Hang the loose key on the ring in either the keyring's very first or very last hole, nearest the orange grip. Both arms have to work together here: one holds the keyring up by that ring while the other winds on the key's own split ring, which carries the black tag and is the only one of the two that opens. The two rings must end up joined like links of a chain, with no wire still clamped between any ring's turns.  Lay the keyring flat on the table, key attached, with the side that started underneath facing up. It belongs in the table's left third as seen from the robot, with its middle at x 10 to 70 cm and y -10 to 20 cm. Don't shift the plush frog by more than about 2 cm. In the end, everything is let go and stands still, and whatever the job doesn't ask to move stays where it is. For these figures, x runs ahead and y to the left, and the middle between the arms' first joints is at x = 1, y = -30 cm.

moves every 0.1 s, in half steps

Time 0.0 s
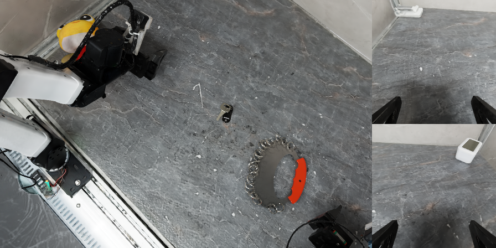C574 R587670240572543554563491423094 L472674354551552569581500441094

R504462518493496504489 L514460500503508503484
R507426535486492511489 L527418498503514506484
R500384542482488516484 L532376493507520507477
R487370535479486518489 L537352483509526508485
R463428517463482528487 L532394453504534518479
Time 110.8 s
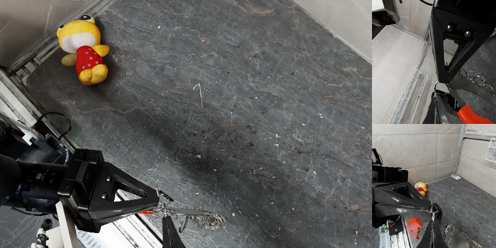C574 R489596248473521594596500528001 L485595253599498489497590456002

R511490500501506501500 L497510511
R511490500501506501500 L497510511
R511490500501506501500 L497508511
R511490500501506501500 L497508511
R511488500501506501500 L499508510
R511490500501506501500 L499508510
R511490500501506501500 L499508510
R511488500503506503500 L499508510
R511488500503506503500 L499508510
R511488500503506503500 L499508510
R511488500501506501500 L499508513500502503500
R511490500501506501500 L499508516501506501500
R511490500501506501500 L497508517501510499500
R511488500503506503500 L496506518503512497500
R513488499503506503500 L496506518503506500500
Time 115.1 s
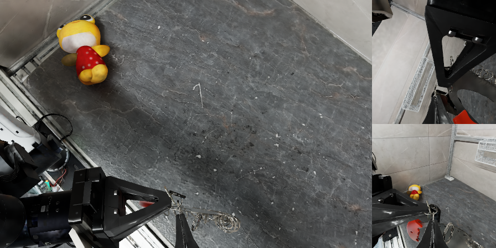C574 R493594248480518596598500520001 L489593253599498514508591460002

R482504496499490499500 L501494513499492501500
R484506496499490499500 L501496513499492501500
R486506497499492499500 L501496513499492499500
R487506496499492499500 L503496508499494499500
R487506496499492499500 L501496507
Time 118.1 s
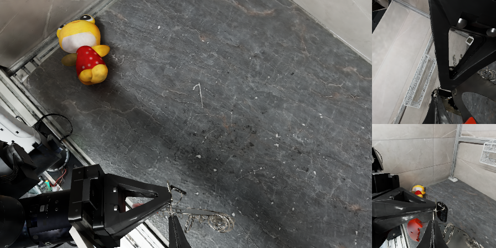C574 R491593248476518595597500524001 L489592254598498518509591460002

R504508501
R504506501
R503506500
R501506501
R501504501
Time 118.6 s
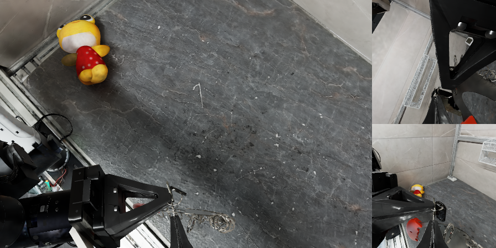C574 R492594248477518596597500523001 L489592254599498517509591460002

hold
R497502500
R494502500
R496502499
R497502500
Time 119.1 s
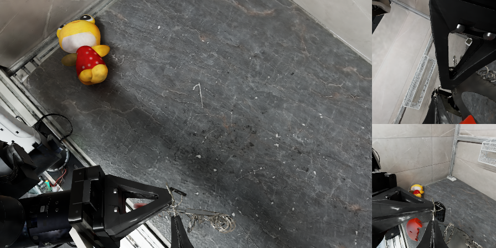C574 R492594248477518596597500523001 L489592254599498516508591460002

hold
hold
R496502499
R496502499
hold
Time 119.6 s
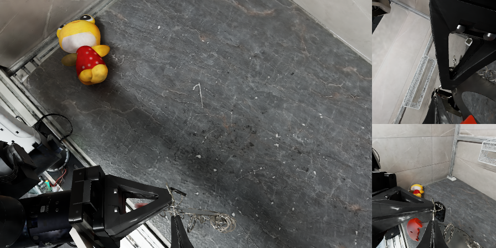C574 R492594248477519596597500523001 L489592254599498517508591460002

hold
hold
hold
hold
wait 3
L500500500496506510506
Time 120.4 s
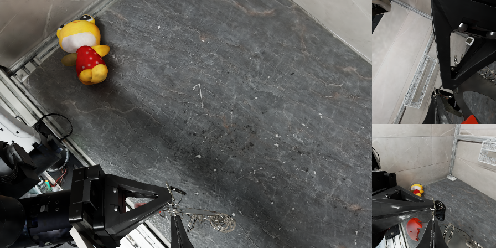C574 R492594248477519596597500523001 L489593254598499517508591460002

L500498500493510521500
L499496499493516530500
R500496500 L497496497492520534500
R500496500 L496508493493522538500
R500496500 L496520490495522542500
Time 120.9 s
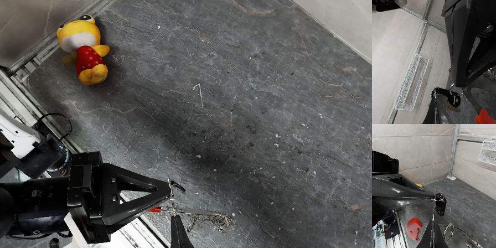C574 R492595248478519596597500523001 L489590255599514510492589455002

R500496500 L499524487497518534500
R500496500 L497524489499514524500
R500496500 L496520490500510514500
L499504493499506507500
R500496500 L500494494
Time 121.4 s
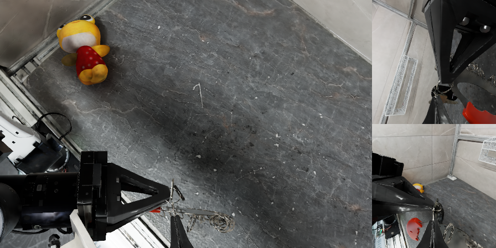C574 R492595248477519595597500523001 L488594255597525505479587455002

R501496501 L500492494
R500496500 L500490494
R500496500 L501492496
R500496500 L500494497
R501496501
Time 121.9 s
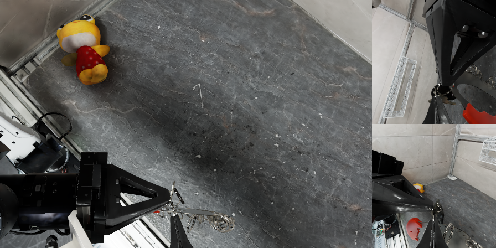C574 R492595248477519595597500524001 L488593254596527503478586455002

R500496500
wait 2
L500502500
L501506499
L501510496
L501512496
L501512496
L501512499
L501514499
L501512499
L501512499
L500512497
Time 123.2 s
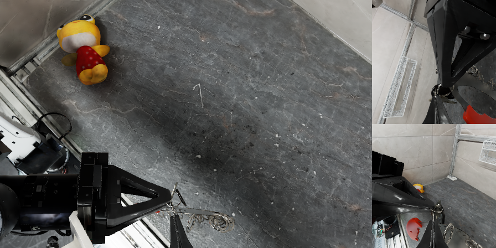C574 R492595248477519595597500524001 L489593254597525503479586454002

L499512499
L499512499
L499512499
L499510499504502504500
L499510499504502504500
R500496500 L499508499
R500496500 L499508499
R500496500 L500508500
